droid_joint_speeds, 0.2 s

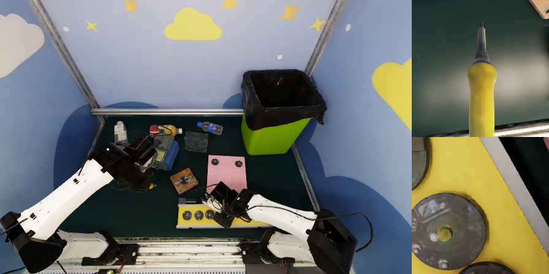R joints 51 68 34 -41 -2 -9, 136 -130 44, 13 23 -97, 86 -50 0, 53. L joints -38 77 81 -86 -3 -27, 190 169 213, 14 -3 -99, -18 -98 0, 14. Camera -121 -53 879, 64 -2 -77, -1 -100 1

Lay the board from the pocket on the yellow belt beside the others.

[-0.19, -0.10, 0.47, -0.62, -0.03, -0.11, 0.44, 0.00, 0.00, 0.00, 0.00, 0.00, 0.00, 1.00]
